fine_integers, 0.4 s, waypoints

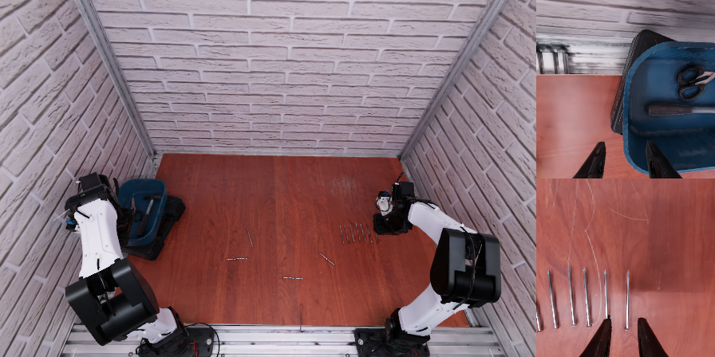R 344 -354 50, 25 0 -97, -1 -100 0, 22. L 249 483 166, 13 21 -97, 99 2 13, 36. Camera -106 74 887, 63 -2 -78, 0 -100 3
34446,-35398,5020,31163,-145,3928,2211,24932,48288,16608,-21271,-22054,-3701,3592

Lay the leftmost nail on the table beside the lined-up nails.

33892,-38351,5778,31246,-1666,2261,2188,24921,48299,16619,-21270,-22052,-3701,3588
